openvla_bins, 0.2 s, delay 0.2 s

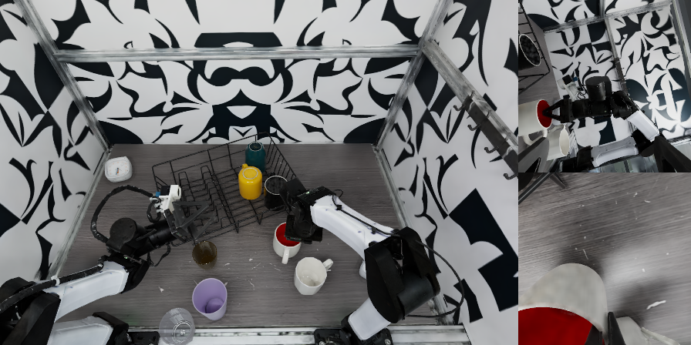R 128 197 870, 4 52 85, 98 12 -12, 7. L -132 101 728, 90 -41 15, -4 -42 -91, 95. Camera 889, 0 -63 -78

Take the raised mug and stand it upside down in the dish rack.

123 120 117 131 110 147 0 128 128 128 128 128 128 255
